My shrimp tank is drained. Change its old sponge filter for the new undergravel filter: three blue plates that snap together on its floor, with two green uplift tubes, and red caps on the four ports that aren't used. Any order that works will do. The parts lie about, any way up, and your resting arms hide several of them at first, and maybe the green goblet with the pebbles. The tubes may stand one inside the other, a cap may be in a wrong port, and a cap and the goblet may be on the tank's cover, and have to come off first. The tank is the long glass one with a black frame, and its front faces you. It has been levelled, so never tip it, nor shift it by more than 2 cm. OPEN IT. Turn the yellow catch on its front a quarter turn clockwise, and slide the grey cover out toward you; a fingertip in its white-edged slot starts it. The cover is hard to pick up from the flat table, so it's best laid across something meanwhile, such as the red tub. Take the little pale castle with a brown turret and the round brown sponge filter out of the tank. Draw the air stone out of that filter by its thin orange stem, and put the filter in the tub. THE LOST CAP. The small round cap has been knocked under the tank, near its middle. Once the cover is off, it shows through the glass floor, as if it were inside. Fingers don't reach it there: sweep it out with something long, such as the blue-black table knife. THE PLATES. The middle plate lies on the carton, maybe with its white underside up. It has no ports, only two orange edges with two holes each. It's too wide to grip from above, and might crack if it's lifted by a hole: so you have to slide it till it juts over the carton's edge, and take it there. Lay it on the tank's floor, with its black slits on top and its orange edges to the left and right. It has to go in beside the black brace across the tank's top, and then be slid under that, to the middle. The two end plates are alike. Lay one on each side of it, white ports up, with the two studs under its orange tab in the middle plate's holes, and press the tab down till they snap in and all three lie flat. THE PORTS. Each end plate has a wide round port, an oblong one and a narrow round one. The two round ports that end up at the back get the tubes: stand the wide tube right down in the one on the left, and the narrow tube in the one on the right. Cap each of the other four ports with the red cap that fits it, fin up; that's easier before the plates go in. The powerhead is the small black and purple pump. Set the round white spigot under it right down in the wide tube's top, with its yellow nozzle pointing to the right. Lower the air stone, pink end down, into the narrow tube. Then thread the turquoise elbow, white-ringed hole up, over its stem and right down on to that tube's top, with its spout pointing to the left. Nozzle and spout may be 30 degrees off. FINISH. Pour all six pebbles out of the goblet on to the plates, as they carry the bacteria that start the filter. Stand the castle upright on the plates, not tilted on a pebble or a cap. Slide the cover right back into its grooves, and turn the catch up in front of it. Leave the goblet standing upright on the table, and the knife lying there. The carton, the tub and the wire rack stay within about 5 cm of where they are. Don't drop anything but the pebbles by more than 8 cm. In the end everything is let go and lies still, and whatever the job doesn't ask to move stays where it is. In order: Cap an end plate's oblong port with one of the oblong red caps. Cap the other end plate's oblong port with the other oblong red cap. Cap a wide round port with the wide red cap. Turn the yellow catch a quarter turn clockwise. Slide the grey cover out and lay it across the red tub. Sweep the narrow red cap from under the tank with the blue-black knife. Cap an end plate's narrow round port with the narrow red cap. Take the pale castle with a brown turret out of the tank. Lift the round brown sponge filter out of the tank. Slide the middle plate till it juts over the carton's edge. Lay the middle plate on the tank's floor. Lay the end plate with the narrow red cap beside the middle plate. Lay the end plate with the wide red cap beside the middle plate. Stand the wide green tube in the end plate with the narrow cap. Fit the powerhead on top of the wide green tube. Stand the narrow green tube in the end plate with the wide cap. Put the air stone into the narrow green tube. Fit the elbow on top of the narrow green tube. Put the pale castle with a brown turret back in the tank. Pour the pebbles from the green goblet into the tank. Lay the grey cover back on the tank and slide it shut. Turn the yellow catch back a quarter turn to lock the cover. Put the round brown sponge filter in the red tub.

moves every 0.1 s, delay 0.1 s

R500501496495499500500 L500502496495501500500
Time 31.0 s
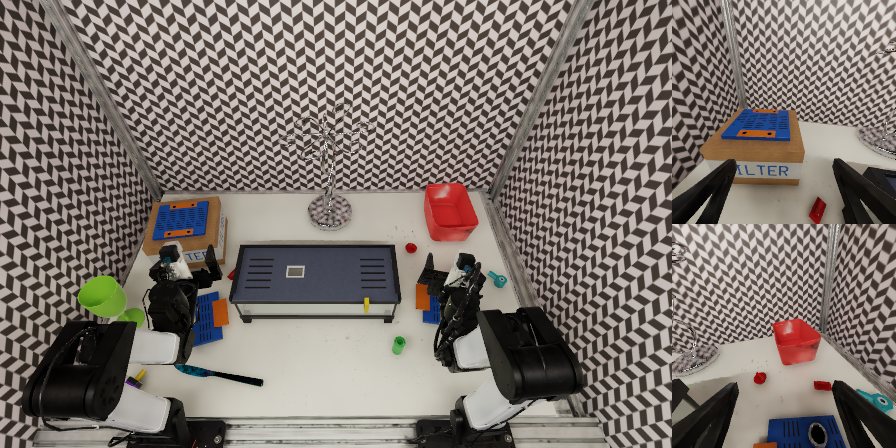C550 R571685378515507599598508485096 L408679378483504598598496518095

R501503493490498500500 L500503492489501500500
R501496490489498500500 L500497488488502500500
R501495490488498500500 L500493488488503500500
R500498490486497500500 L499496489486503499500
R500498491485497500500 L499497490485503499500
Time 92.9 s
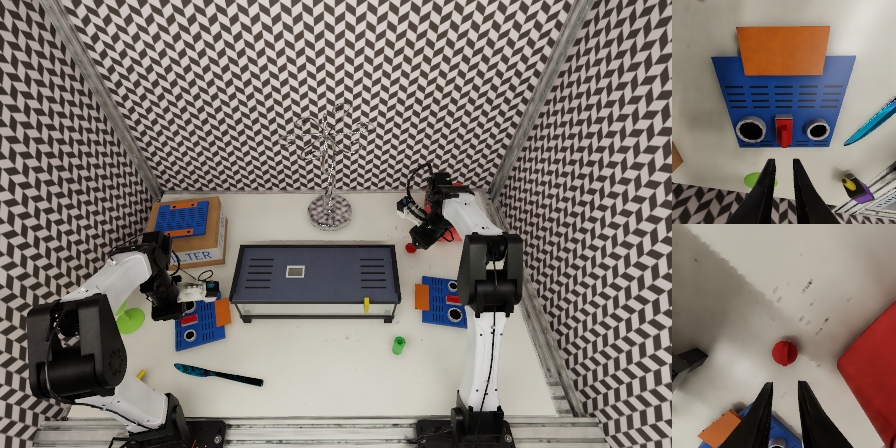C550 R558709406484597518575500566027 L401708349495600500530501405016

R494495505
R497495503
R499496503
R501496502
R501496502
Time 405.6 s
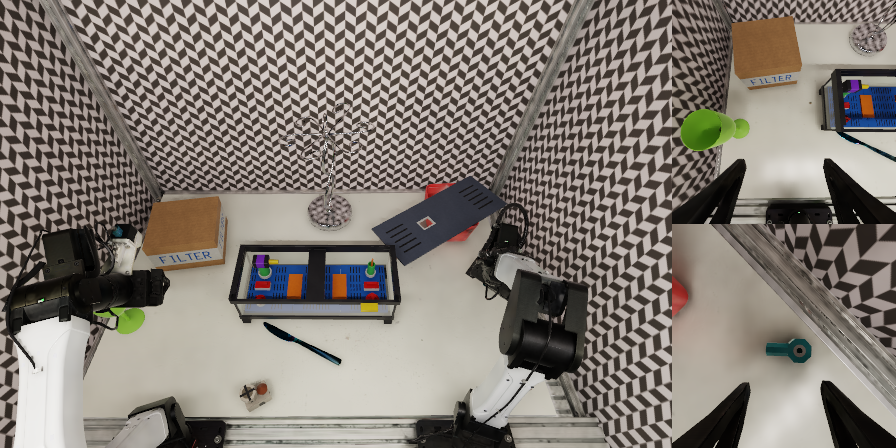C550 R606712376531589534573500432072 L403657342498583556600501502076

R512493510506503497500
R511494508504502498500
R511495507504502498500
R509496505503502498500
R506497505
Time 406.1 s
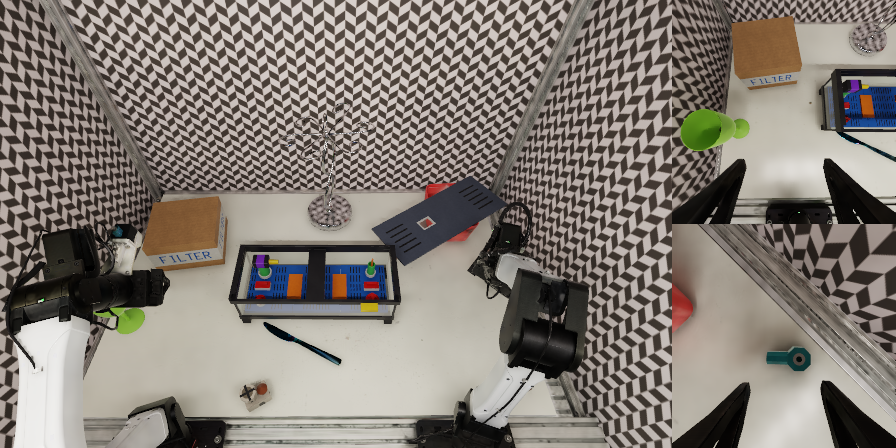C550 R608712378533587537572502431072 L403657342498583556600501502076

R503498504
R502499503
R501498502
R501497502
R501497502
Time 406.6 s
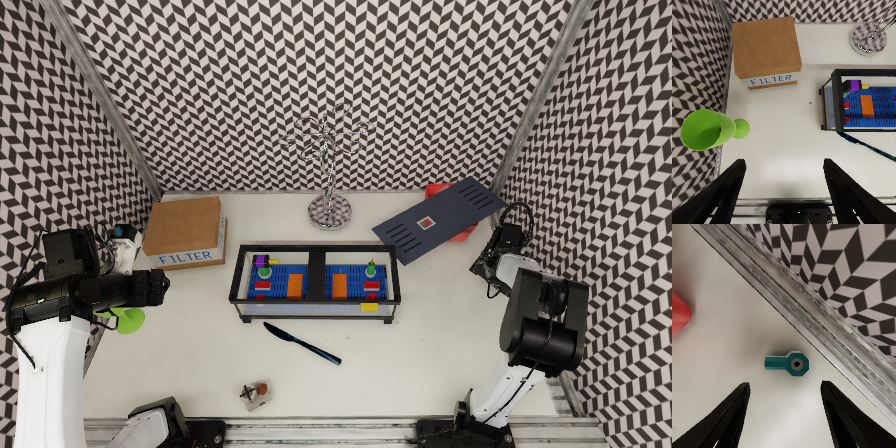C550 R609712378534586537572502430072 L403657342498583556600501502076

R501497501
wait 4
R503506503
R506510505500501500500
R507512506
R507513506
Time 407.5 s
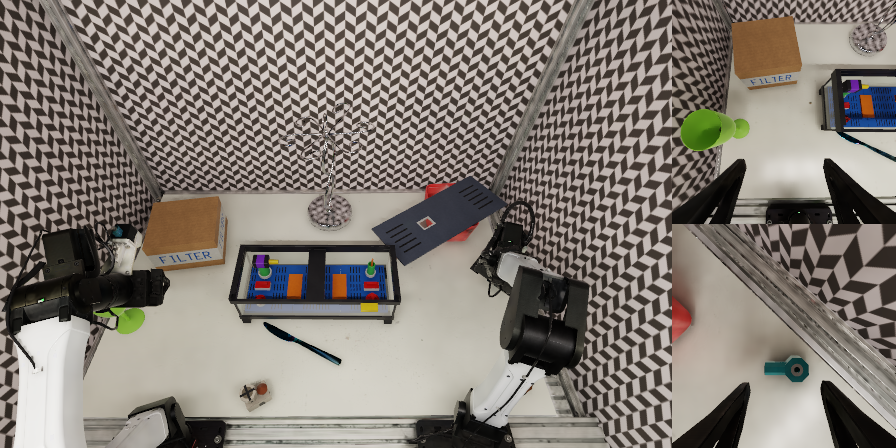C550 R611712379535586537571502430072 L403657342498583556600501502076

R505510506
R505509507
R503506506
R502506505
R502507505
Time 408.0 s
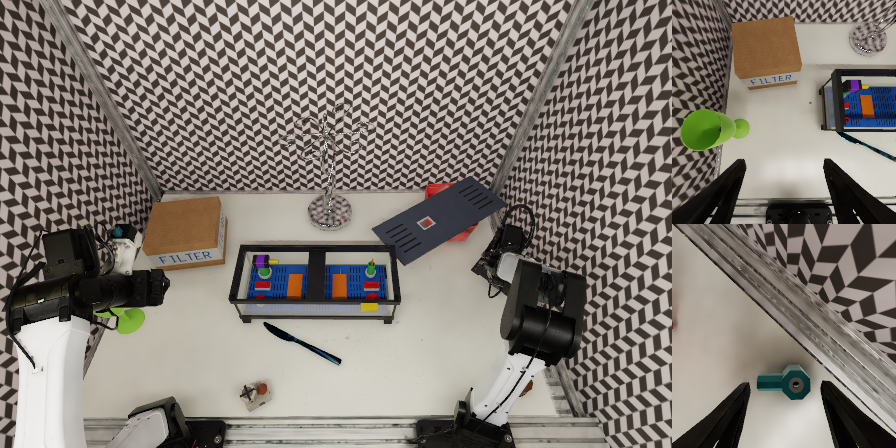C550 R613716380535586536570502429072 L403657342498583556600501502076

R502509505
R502509504
R501506503
R500503503
R500502503
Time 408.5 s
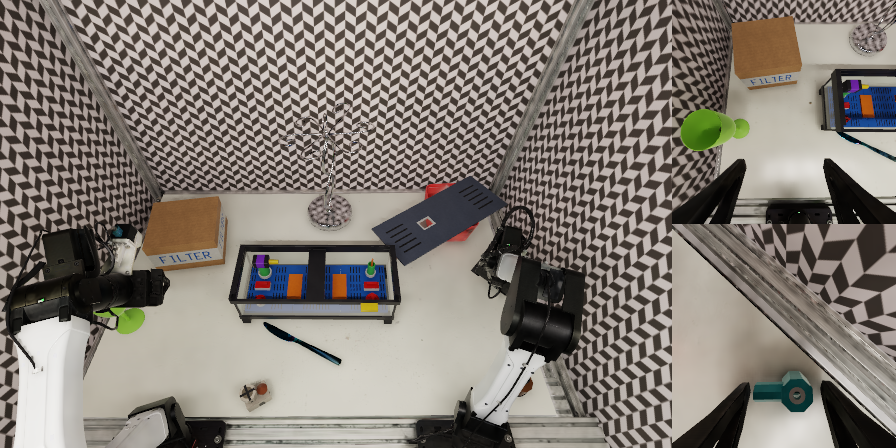C550 R614718381536586537570502428072 L403657342498583556600501502076

R499503502
R499503501
R499502501
hold
hold
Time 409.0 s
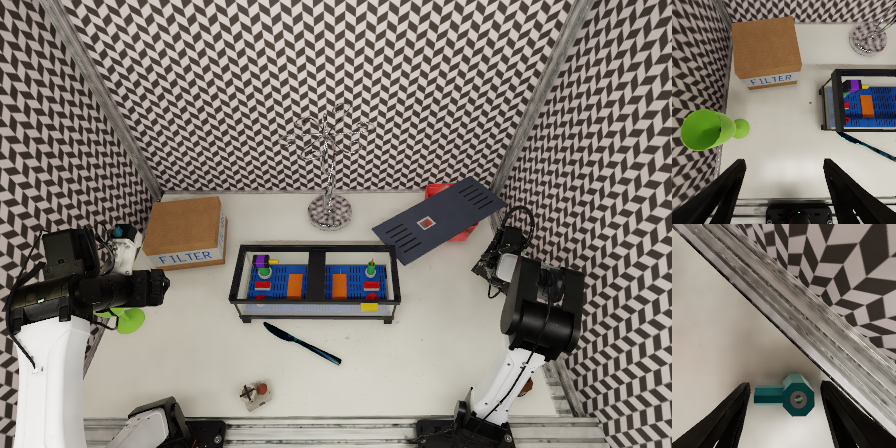C550 R614719382536586537570502429072 L403657342498583556600501502076

hold
hold
R499500500500500500494
R499501499500501500494
R499501499500501500488
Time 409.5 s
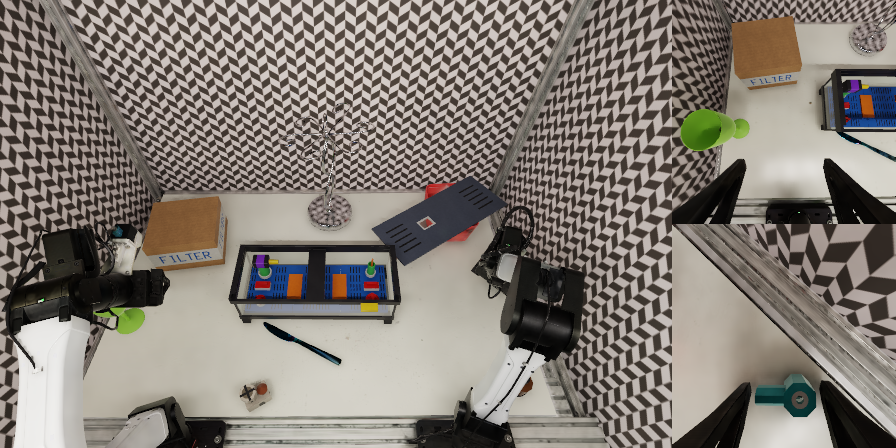C550 R614719382535586538571502429069 L403657342498583556600501502076

R500500499500501500488
R500501499499501500488
R499501499499500500488
R500500499499500500488
R500500499500500500488
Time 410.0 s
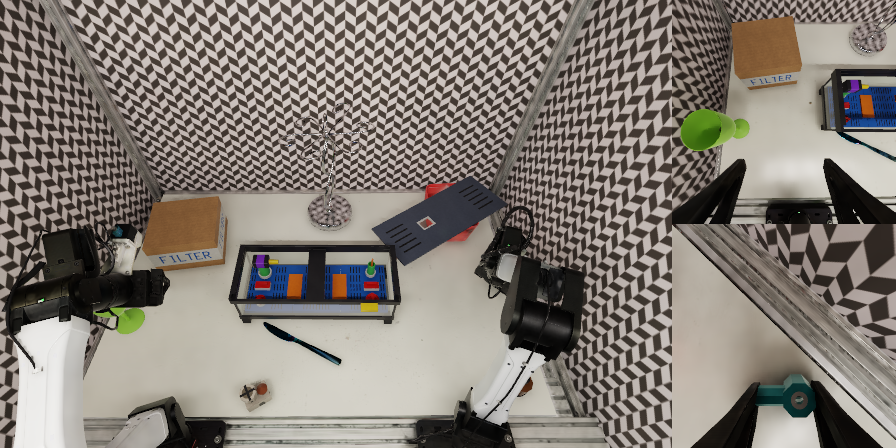C550 R614719382535586538571502429051 L403657342498583556600501502076

R500500499500500500494
R500500499500500500494
R500500499500500500494
R499500499500500500504
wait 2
R498487497498500501500
R496475494
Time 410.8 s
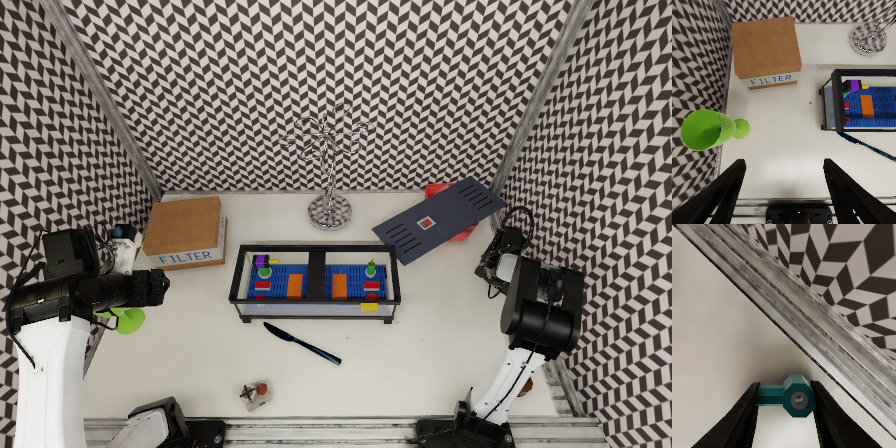C550 R614719382535586537571502429051 L403657342498583556600501502076

R481461494497496501500
R467447496499492500500
R448440500501488499500
R434441500501484499500
R430446496500483500500
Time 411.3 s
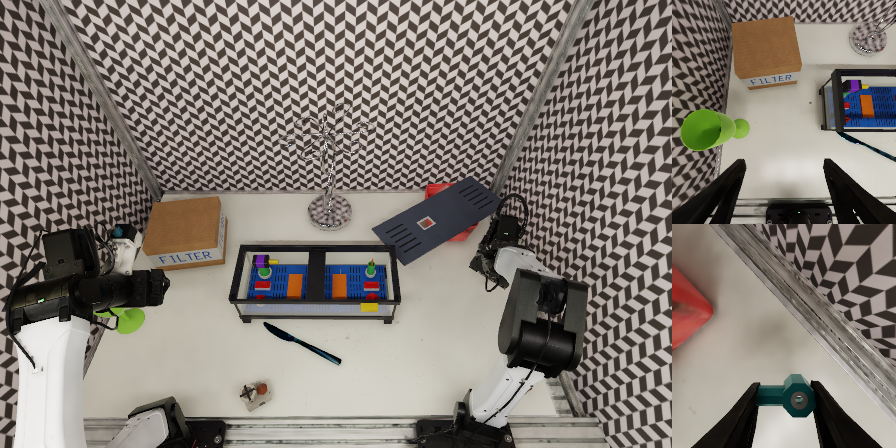C550 R603705381531587539577501436051 L403657342498583556600501502076

R432449493498484500500
R432452492499485499500
R429454493499484499500
R426461492500483499500
R426466492500483499500
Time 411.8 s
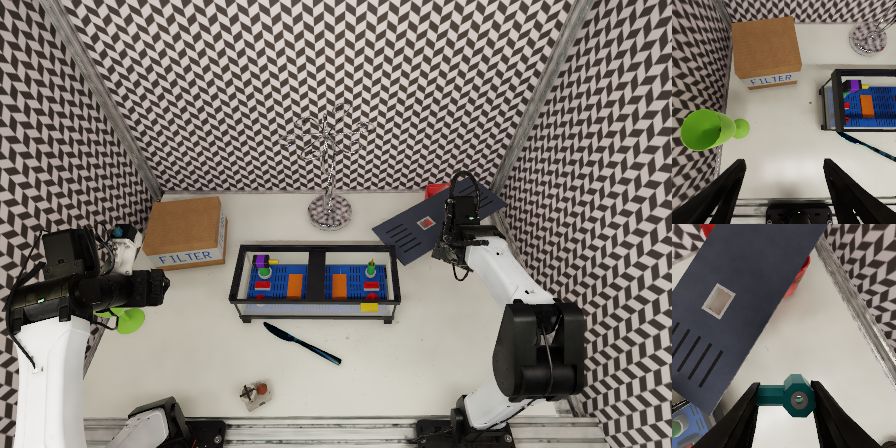C550 R572688382519587546591502459051 L403657342498583556600501502076

R425474492501483499500
R424478493501483499500
R423484495502482499500
R423490498501482499500
R434497499501485499500
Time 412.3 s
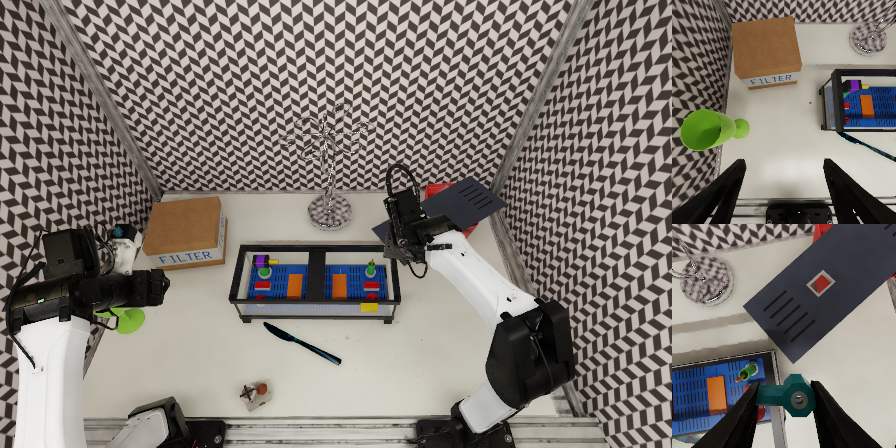C550 R538680380504586551599502487051 L403657342498583556600501502076

R444499501501488499500
R468508501501493499500
R485515501501497499500
R496513502
R499510501
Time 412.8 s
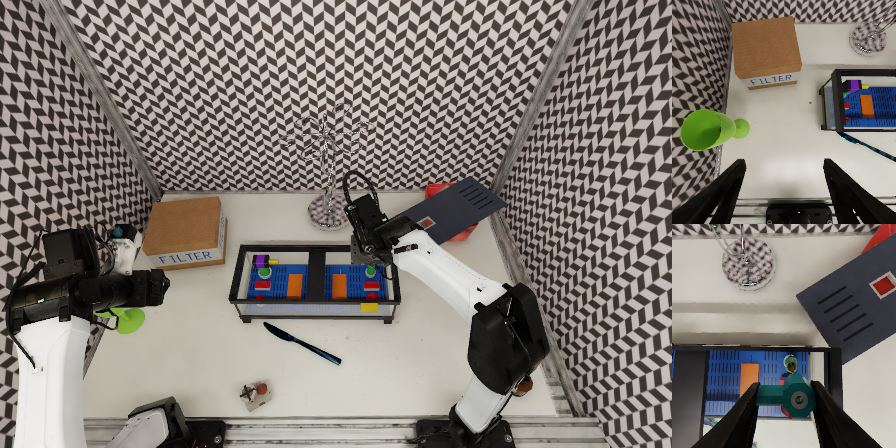C550 R520683379497587550600502502051 L403657342498583556600501502076

R499504502
R499501502
hold
R500502500
R500503500
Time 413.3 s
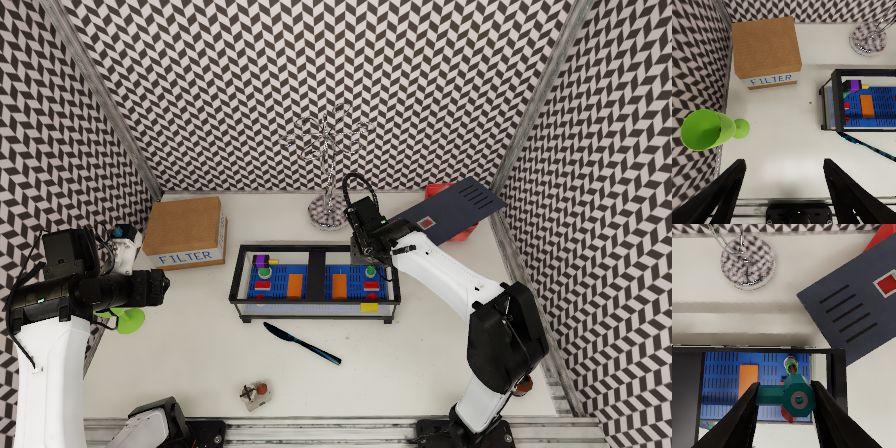C550 R520684379497586551600502502051 L403657342498583556600501502076

R500502499
hold
hold
hold
hold
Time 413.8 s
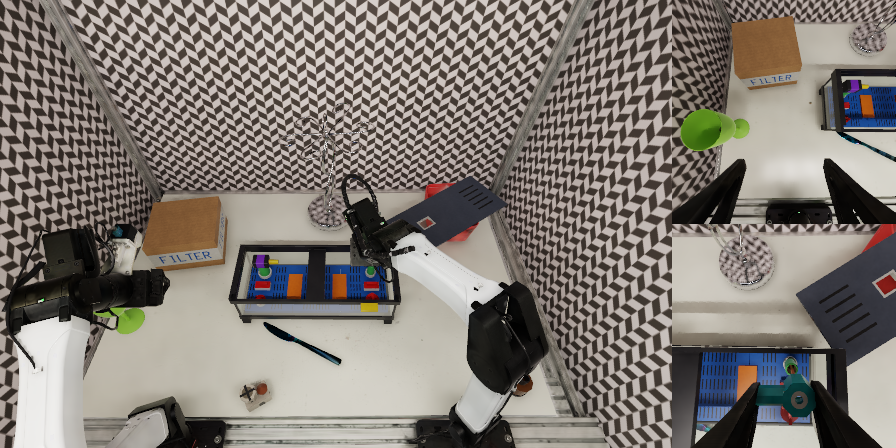C550 R520684379498586551600501502051 L403657342498583556600501502076

hold
R499503503501500500500
R498505506502500500500
R498505506
R499503505
R500506503
R500510502501500499500
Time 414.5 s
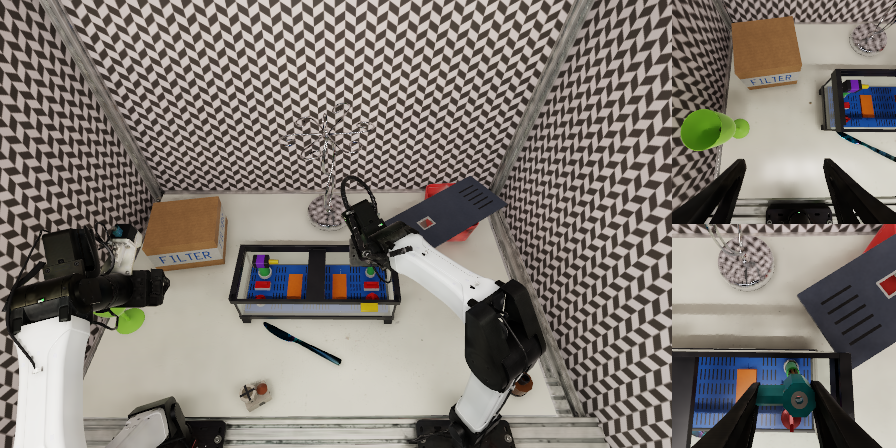C550 R520686381498585552600501502051 L403657342498583556600501502076

R500511502
R500510502499500496500
R499508502498500495500
R499508502497500493500
R499503502497500495500
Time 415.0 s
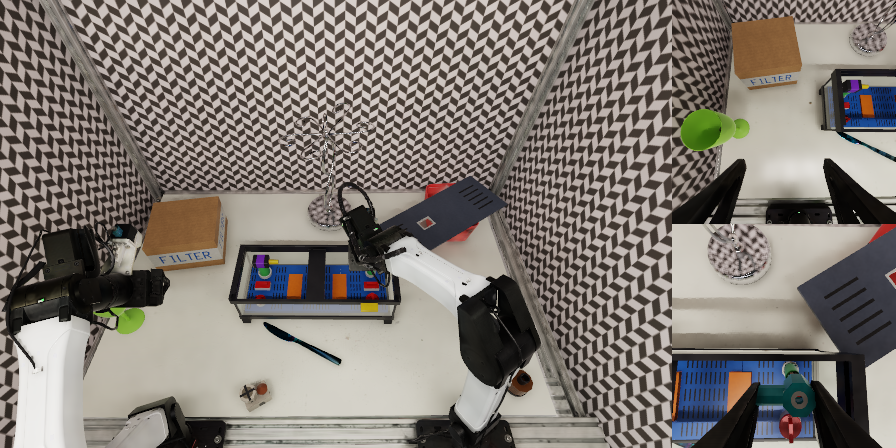C550 R520692380502586550600497502051 L403657342498583556600501502076

R498498504498500495500
R498496504498500495500
R497497504498500495500
R498498502498500496500
R500497501
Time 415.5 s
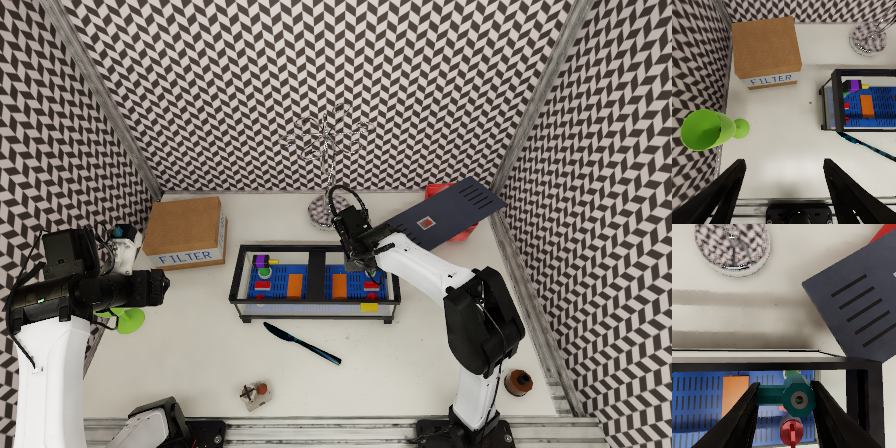C550 R519694381507588547600491502051 L403657342498583556600501502076

R501495501
R501493502
R500493502
R500493502
R500494502
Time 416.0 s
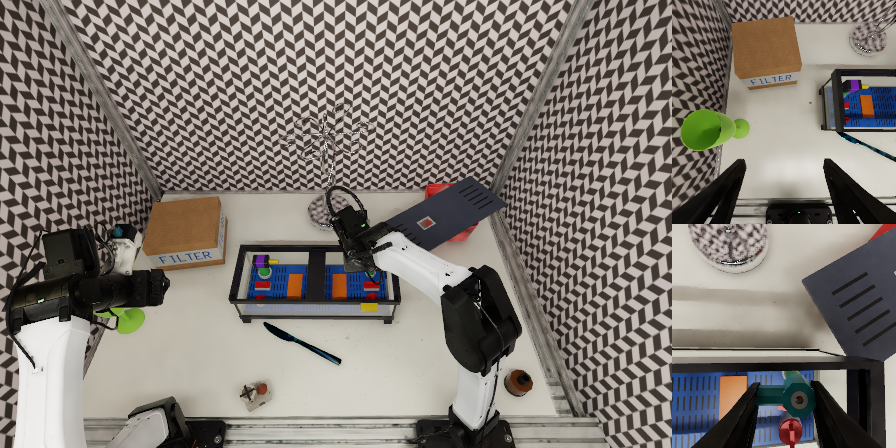C550 R519694381508588547599489502051 L403657342498583556600501502076

R501498500
hold
R501503500
R500504501
R500506500
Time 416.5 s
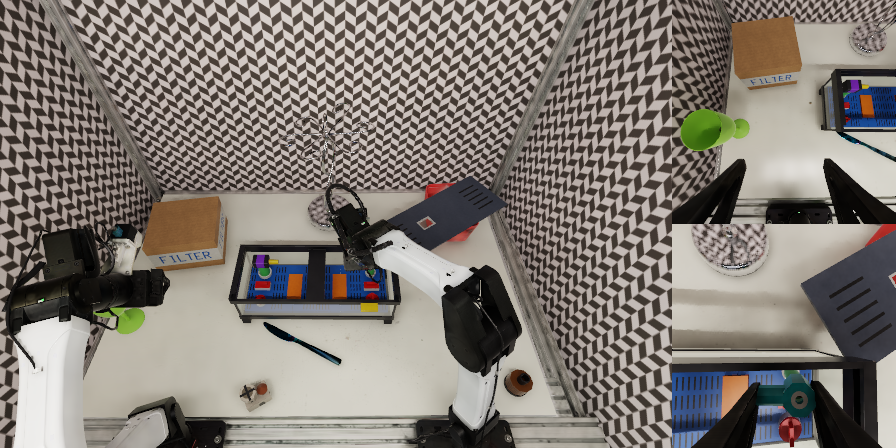C550 R519693381509588547599489502051 L403657342498583556600501502076

R500507500
R500505500
R500505500
R500505500
R500505500
R500505500
R501506499
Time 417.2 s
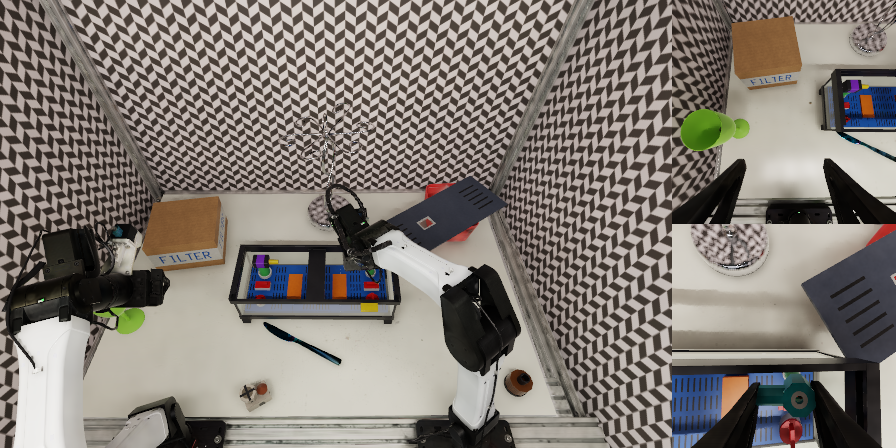C550 R519694382509588547599489502051 L403657342498583556600501502076

R501505499
R501502499
R500500500
R501500500
R502500499
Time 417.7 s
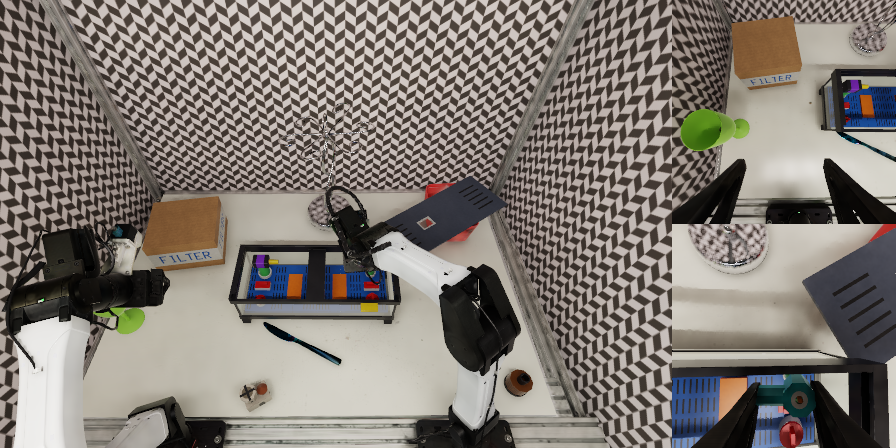C550 R519695382509588547599489502051 L403657342498583556600501502076

R504500498
R504500497
R505500496
R505500495
R503496497
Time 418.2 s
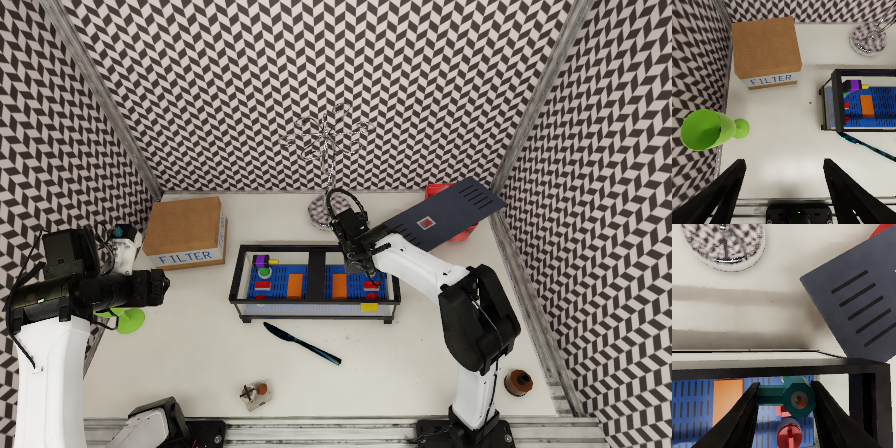C550 R520697381510588547599487502051 L403657342498583556600501502076

R501494498
R501494497
R501494497
R501494497
R500494498
R501495499
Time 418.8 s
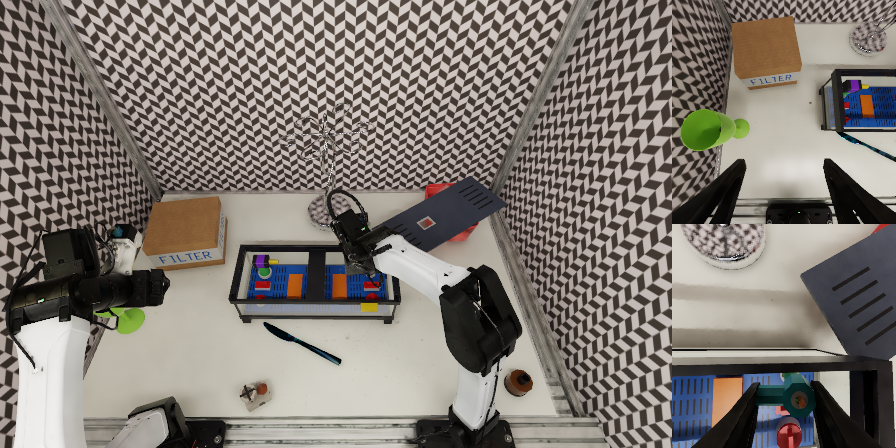C550 R520696381509588547599488502051 L403657342498583556600501502076

R501496499
R501498499
hold
hold
R499499501502500504500
R498499502505499508500
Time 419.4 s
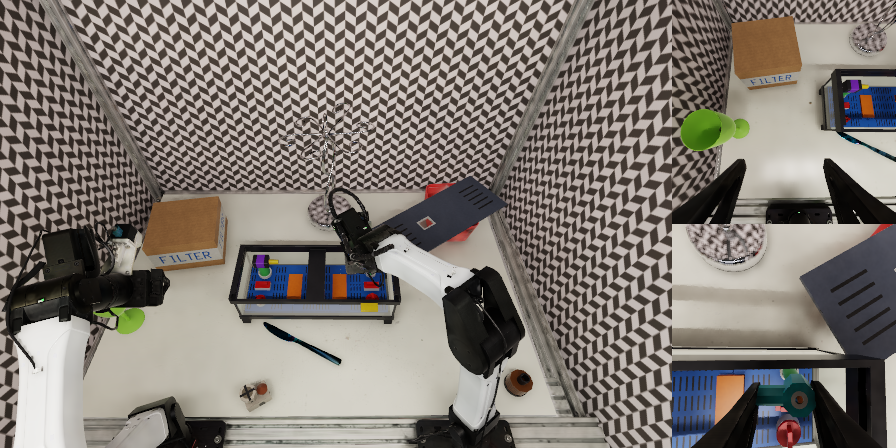C550 R520695380508588547599489502051 L403657342498583556600501502076

R498500502506500510500
R497500503506500510500
R495503506505500508500
R494506506504500506500
R494507506503500504500
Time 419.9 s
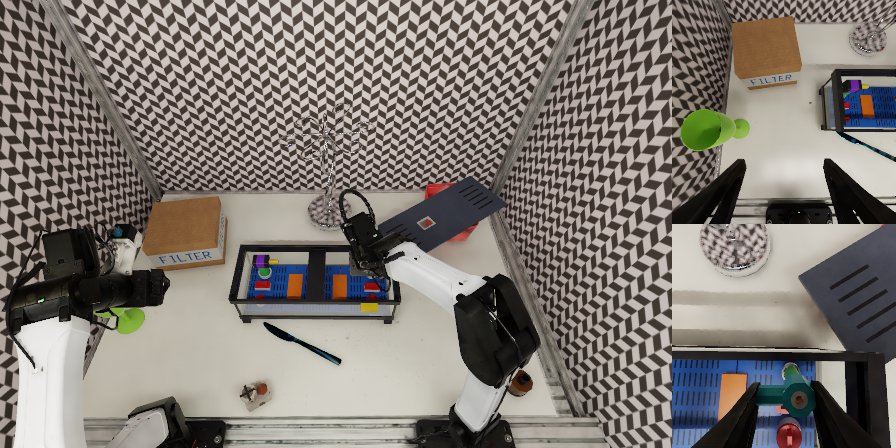C550 R521696379500586550600498502051 L403657342498583556600501502076

R495507505503500503500
R496505505502500502500
R497505504
R497504503
R497504503
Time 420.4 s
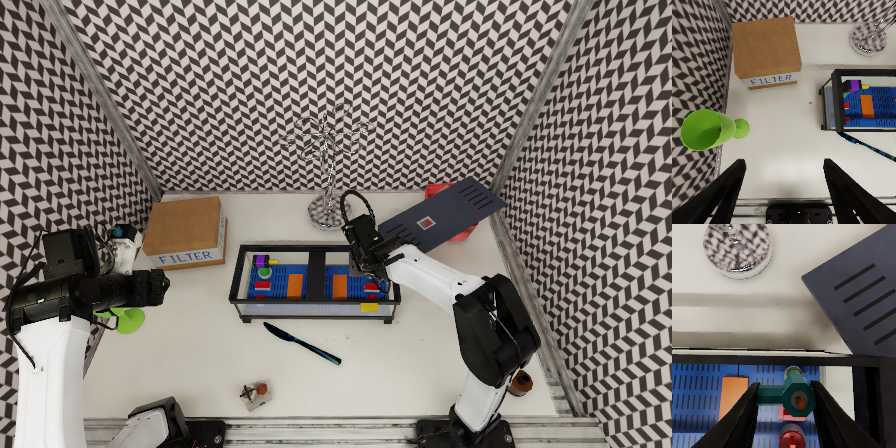C550 R520697380499585552600500502051 L403657342498583556600501502076

R497504503
R497504503
R497504502
R497504502
R497504502
R498504502
R498504501
R499504501
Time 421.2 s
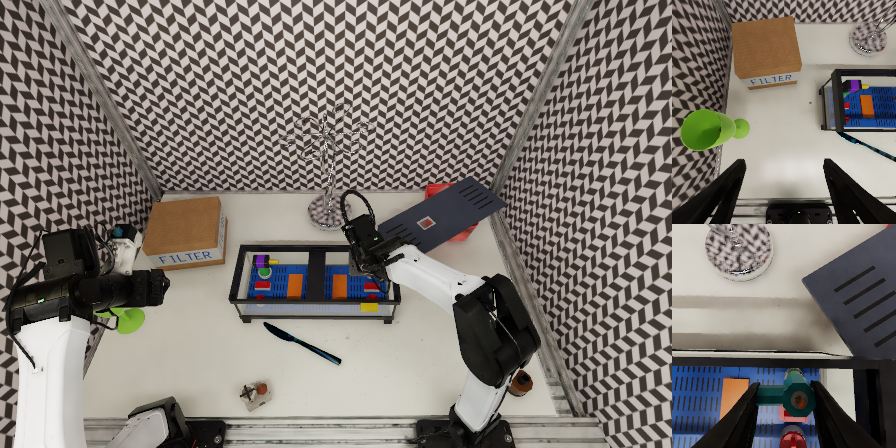C550 R520697381498585553600501502051 L403657342498583556600501502076

R499504500
R500504500
R500504500
R500504500499500500514
R500504500499500500511
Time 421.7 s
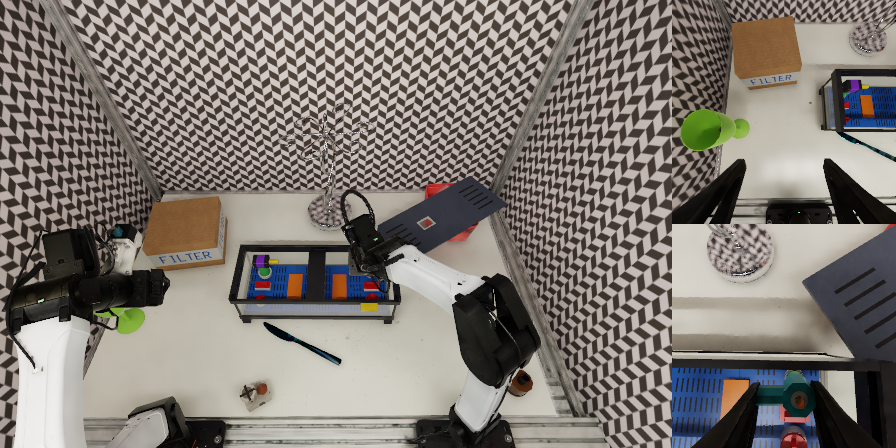C550 R519697381498585553600501502053 L403657342498583556600501502076

R501503499499500500507
R502497499
R501493500
R501492500
R503479498501501499500
R504466495499500499500
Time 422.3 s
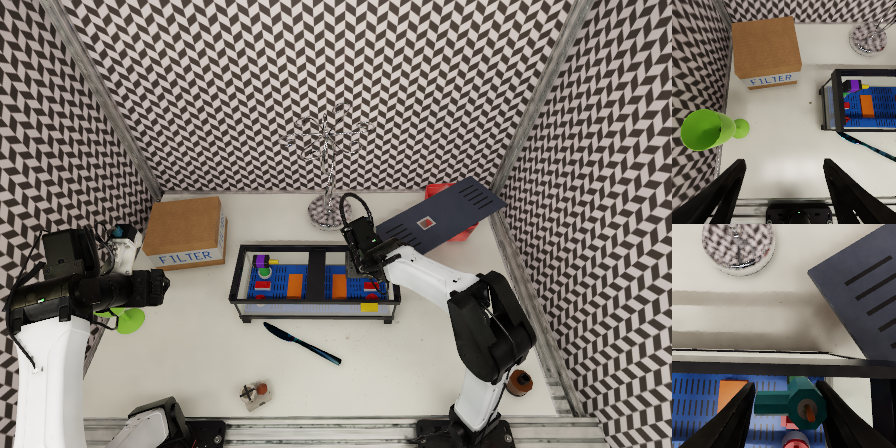C550 R519700381498586551600501503062 L403657342498583556600501502076

R500454494500498498500
R496446494501495499500
R485456480498484497494
R476469465495474494494
R461481448492462491494
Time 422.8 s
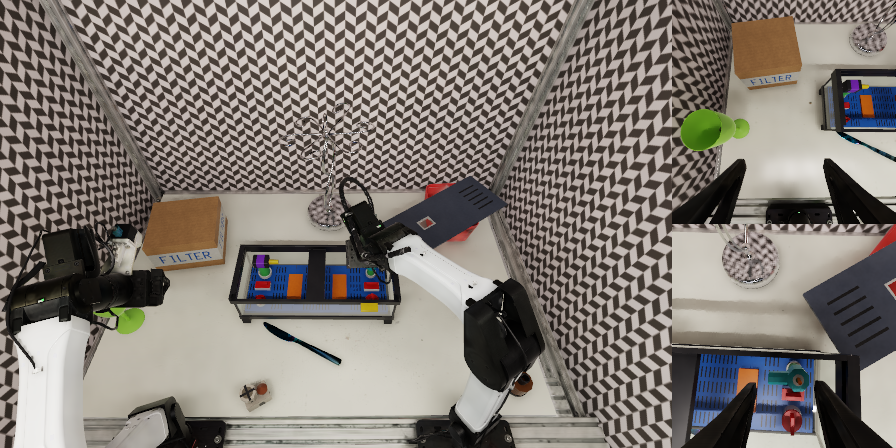C550 R518686379496586551600500509058 L403657342498583556600501502076

R452486438491454489500
R448486435492449490500
R449485435493448491500
R450487435494447492500
R450490435495447493500
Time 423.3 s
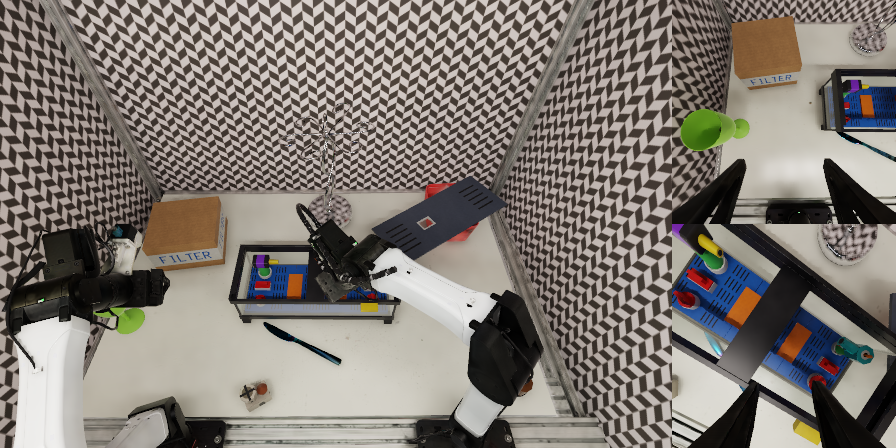C550 R498684357482592535579492561054 L403657342498583556600501502076

R449497435495446493500
R449504435495446493500
R448515435495446493500
R449520433494446493500
R449522433494446494500
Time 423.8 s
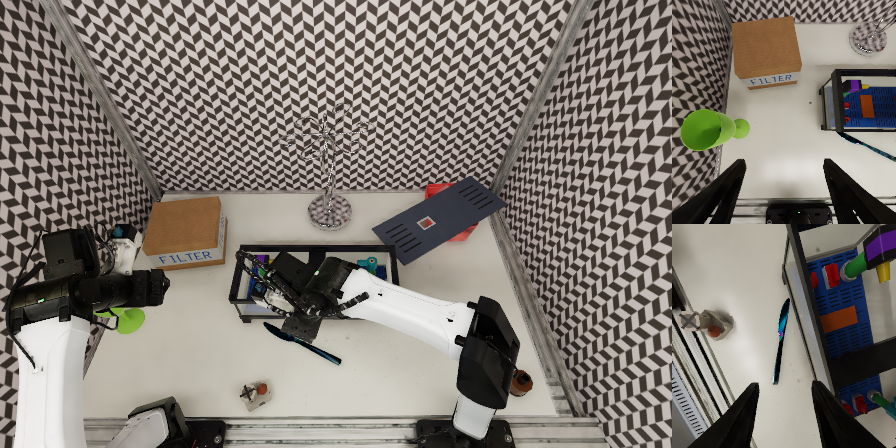C550 R476684332472595515523492597054 L403657342498583556600501502076

R449521433495446496500
R451520437495449498500
R455520440495453499500
R468524457496467499500
R481529471496480498500
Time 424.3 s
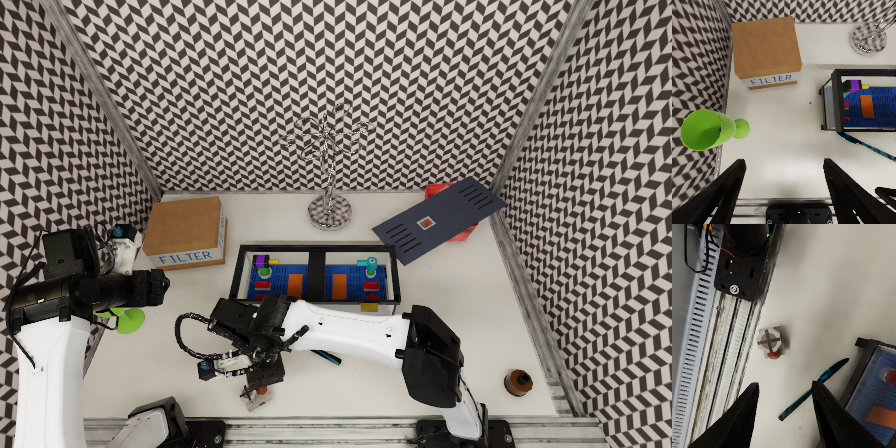C550 R455694309474596494463496593054 L403657342498583556600501502076

R493522484497490498500
R496513491497494499500
R498507492498496500500
R500506491497496499500
R501507491497497498500
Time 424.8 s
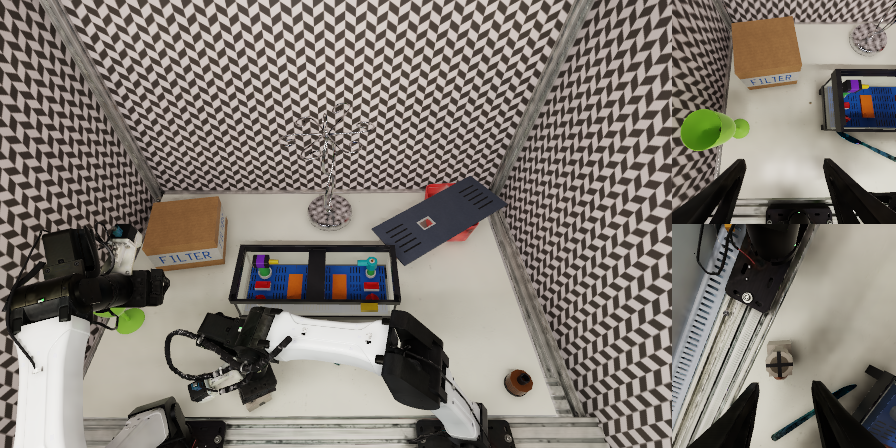C550 R452698305475596490453497588054 L403657342498583556600501502076

R502506491497497498500
R502506492498497498500
R503506494498498498500
R503505496
R503503498
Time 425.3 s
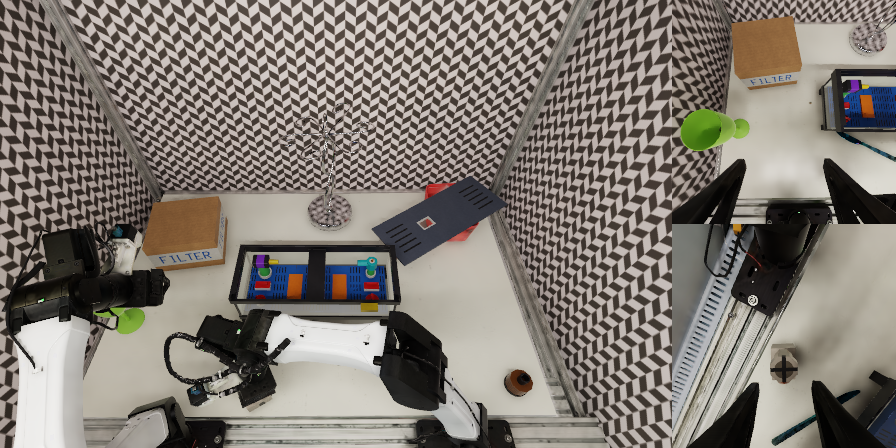C550 R452699303475596488451498587054 L403657342498583556600501502076

R502501500
hold
hold
hold
hold
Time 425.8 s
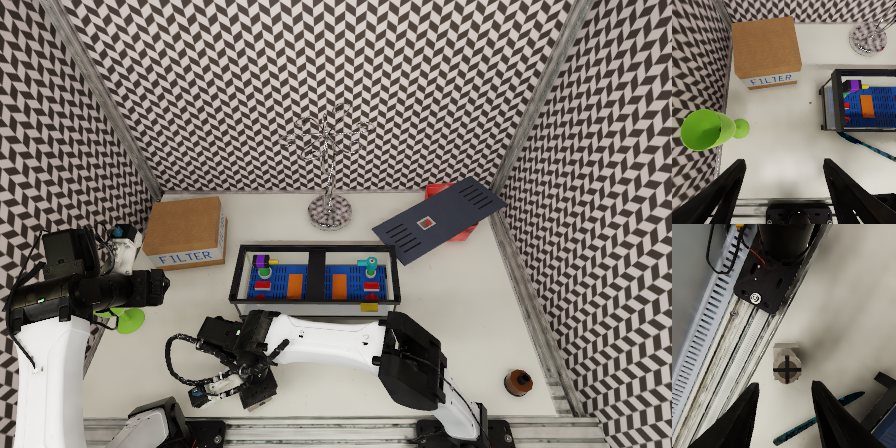C550 R452700303476596487451500587054 L403657342498583556600501502076

hold
R496506500
R494512500501499501500
R492513500
R492513500
R492511500
R493509500
R494506500
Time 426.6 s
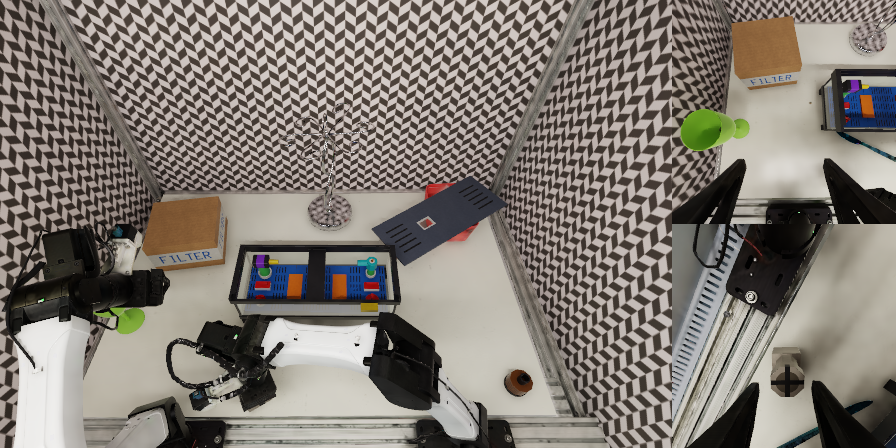C550 R451705302478597487450500587054 L403657342498583556600501502076

R494506500
R494507499
R495509499500500501500
R495509499
R496506500
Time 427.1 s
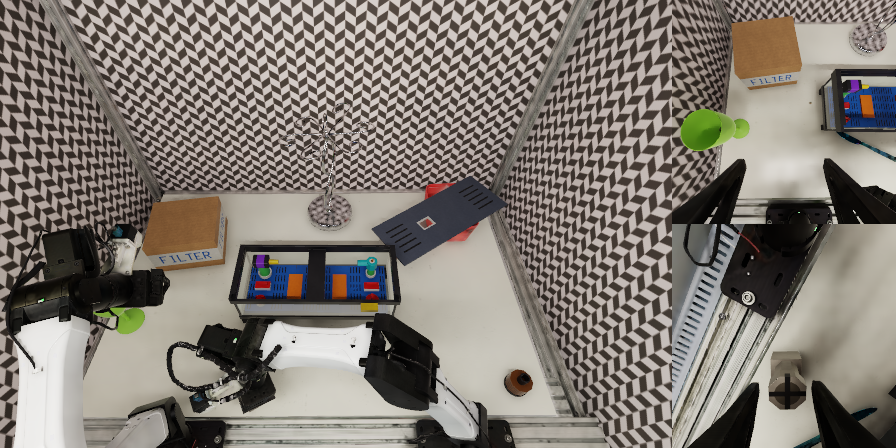C550 R451708302477596487450500587054 L403657342498583556600501502076

R496502500
R497500500501500501495
R497500499501500501495
R497500499501500501490
R497500500501500501490
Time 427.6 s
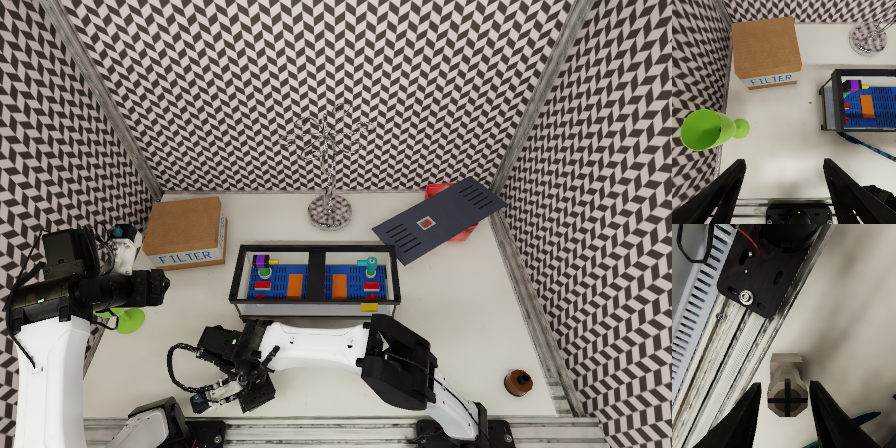C550 R450709302478597486450500586048 L403657342498583556600501502076

R498500501500500501490
R499500501500500501490
R499500501500500500490
R501500501500500500490
R501500501500500500490
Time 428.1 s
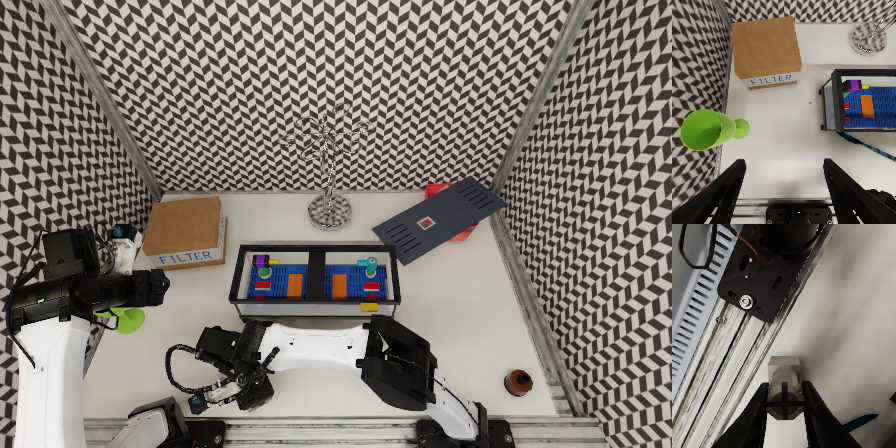C550 R449709302476596487449499586034 L403657342498583556600501502076

R501501501500500499495
R501501501500500499495
R501500501500500500495
R501500501500500500505
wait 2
R504487501500502498500
R507473501500503497500
R516460512500514497500
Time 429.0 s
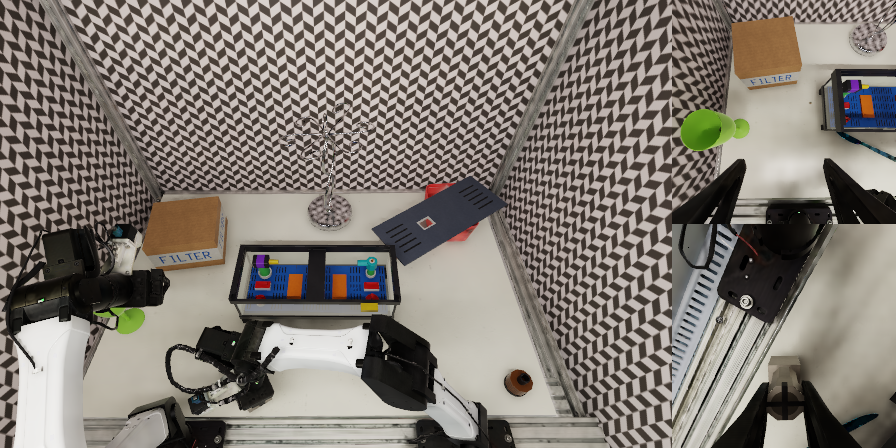C550 R450708301478597486449500586034 L403657342498583556600501502076

R522449524500525498500
R535441537501538498500
R545431550503549499500
R550428555504554500500
R555433553503556499500
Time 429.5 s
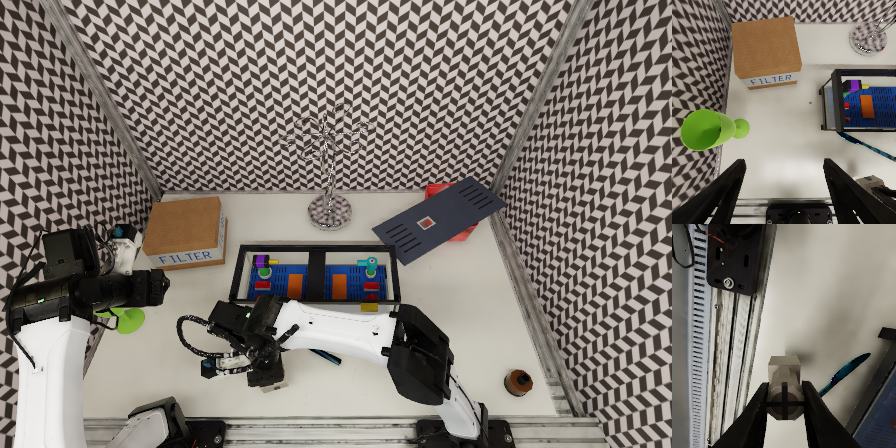C550 R461695312480598492482504598034 L403657342498583556600501502076

R556444550502556498500
R555450550502556499500
R553454551504556501500
R552456552506556502500
R552461552507556503500
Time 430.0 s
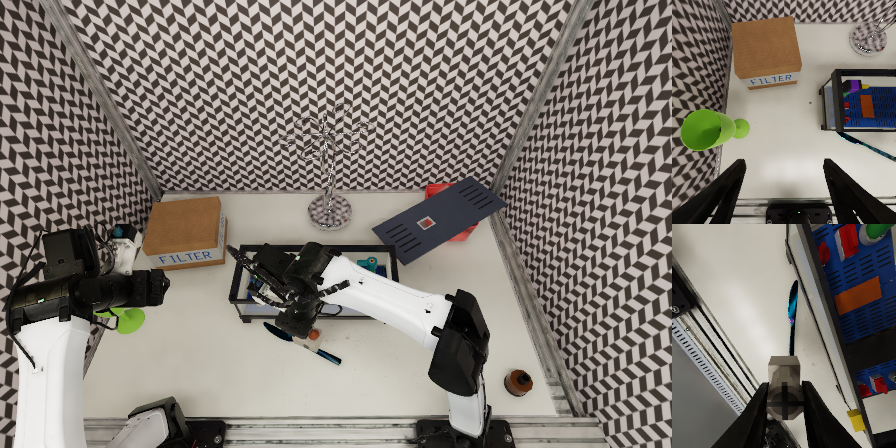C550 R481680333485599505548503588034 L403657342498583556600501502076

R552467552508556504500
R553473552509556505500
R553476552510556505500
R548482547510550505500
R542488541510544504500
